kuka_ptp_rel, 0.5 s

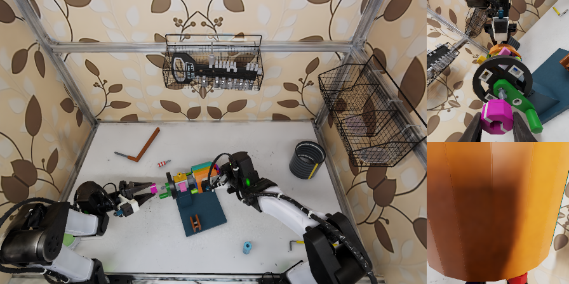R joints 30 84 49 -3 0 -83, 358 -94 151, 68 40 -61, 59 20 78, 20. L joints 4 91 15 70 72 59, 274 160 159, 37 -93 -3, -57 -20 -80, 31. Camera -112 -78 901, 63 3 -78, 2 -100 -2

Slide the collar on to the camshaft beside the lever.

R: PTP_REL {A1 0.20, A2 -0.13, A3 -0.18, A4 0.30, A5 0.47, A6 0.19}
R: GRIP(0.0)
L: PTP_REL {A1 -0.56, A2 0.94, A3 0.06, A4 1.18, A5 -0.06, A6 -0.45}
L: GRIP(0.0)
